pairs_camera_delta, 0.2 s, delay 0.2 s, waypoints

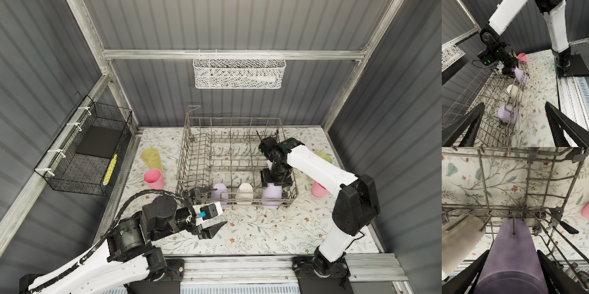R 219 164 833, 3 65 76, 100 -4 -1, 70. L -10 178 593, 84 -15 51, 30 93 -22, 94. Camera 884, 0 -63 -77

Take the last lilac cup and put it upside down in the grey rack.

R: position x=-2 y=+1 z=+8 rotation rx=+1.3 ry=-0.2 rz=+1.0 grip=-34 | L: position x=+0 y=+1 z=+0 rotation rx=+0.0 ry=+0.1 rz=-0.2 grip=+1
